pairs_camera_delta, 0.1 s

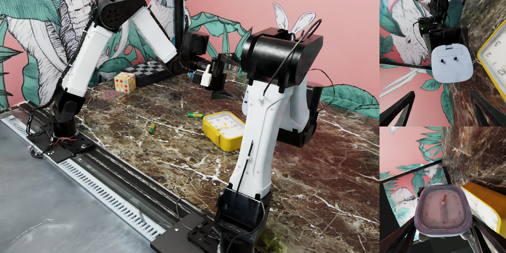R 184 -62 988, -42 -35 84, -22 94 27, 90. L 141 -128 1068, 76 40 -51, -20 89 40, 94. Camera 579, 0 -86 -51

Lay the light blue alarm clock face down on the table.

R: position x=-1 y=-18 z=-3 rotation rx=+4.3 ry=+0.6 rz=-1.9 grip=-11 | L: position x=+0 y=+0 z=+0
